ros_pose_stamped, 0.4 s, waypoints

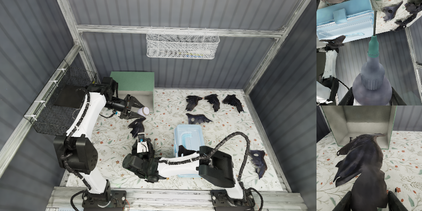R 243 134 127, 94 13 -32, 13 -99 -3, 46. L 317 128 290, -1 -88 -47, 97 -11 20, 43. Camera -114 58 877, 62 -1 -78, -1 -100 1
right_pose: {position: {x: 0.2431, y: 0.1341, z: 0.1267}, orientation: {x: -0.810, y: -0.044, z: -0.583, w: 0.050}}
right_gripper: {position: 0.0463}
left_pose: {position: {x: 0.3170, y: 0.1284, z: 0.2903}, orientation: {x: 0.673, y: 0.530, z: -0.323, w: 0.403}}
left_gripper: {position: 0.0431}

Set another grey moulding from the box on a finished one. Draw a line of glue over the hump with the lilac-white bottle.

right_pose: {position: {x: 0.2479, y: 0.1319, z: 0.1347}, orientation: {x: -0.790, y: 0.000, z: -0.611, w: 0.048}}
right_gripper: {position: 0.0352}
left_pose: {position: {x: 0.3044, y: 0.0976, z: 0.2759}, orientation: {x: 0.612, y: 0.597, z: -0.400, w: 0.331}}
left_gripper: {position: 0.0376}
